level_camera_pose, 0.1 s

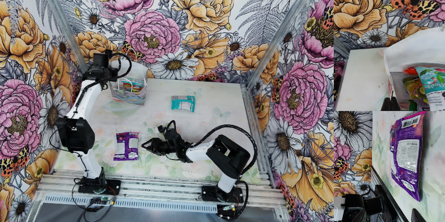R -82 887 369, -91 39 14, 40 91 6, 49. L -281 695 713, -5 62 79, 99 15 -5, 3. Camera 980, 2 83 56, 100 -3 0
R479722342409539514540591506049 L430674428495562579599515495003

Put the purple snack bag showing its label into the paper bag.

R478724342409537518537593498050 L430674428495562578599514495000
